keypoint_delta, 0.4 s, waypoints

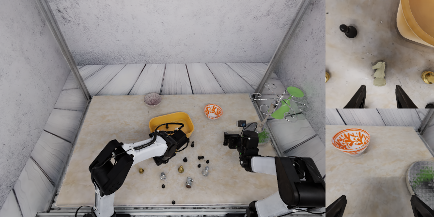R 374 806 514, 7 48 88, 100 -5 -5, 96. L -19 838 404, -17 94 29, 85 -1 53, 43. Camera 887, -1 76 66, 100 1 0

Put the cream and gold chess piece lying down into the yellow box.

R500500500 L498523500504501500496499496
